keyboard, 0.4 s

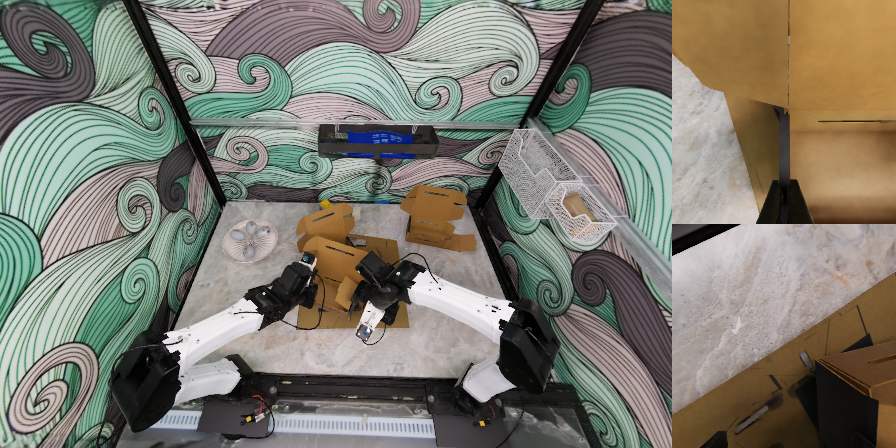R 90 774 340, -25 96 13, -84 -28 46, 84. L -89 770 415, 27 72 64, 93 -1 -38, 5. Camera 882, -1 76 65, 100 1 0

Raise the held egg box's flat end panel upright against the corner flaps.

R> a28 f3 w14 k4 q2 l9 L> a2 f3 w1 x5
